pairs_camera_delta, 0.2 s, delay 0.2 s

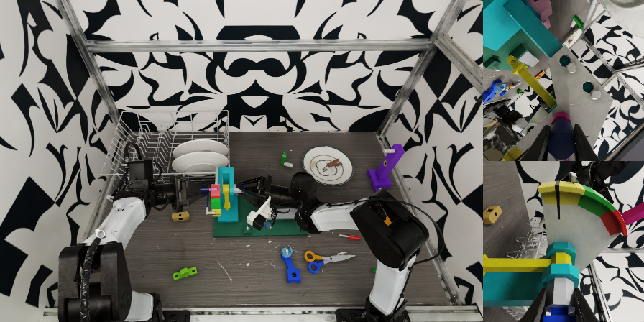R -3 83 825, -98 -17 12, 2 -64 -77, 26. L -116 85 820, 89 -7 46, -4 -100 -6, 21. Camera 887, 1 -63 -78

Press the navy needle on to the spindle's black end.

R: position x=+0 y=+0 z=+0 rotation rx=+0.1 ry=+0.0 rz=+0.0 grip=-14 | L: position x=+12 y=+1 z=-4 rotation rx=+1.5 ry=+1.6 rz=+0.5 grip=-14
